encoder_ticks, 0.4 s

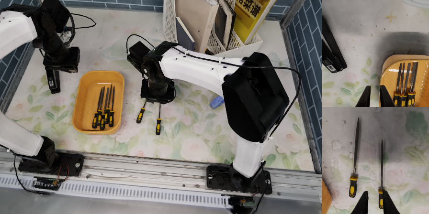R joints 50 109 81 -58 0 49, 234 -22 68, 4 5 -100, 2 -100 -5, 22. L joints -5 92 72 -63 -1 -11, 304 279 118, 12 1 -99, 9 -100 0, 17. Camera -96 -63 710, 43 3 -90, 9 -100 0
2622,3287,2971,1391,2052,2606,22,1989,3090,2863,1331,2039,1924,17

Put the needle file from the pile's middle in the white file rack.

2624,3301,2957,1368,2050,2614,23,1989,3090,2863,1331,2039,1924,17
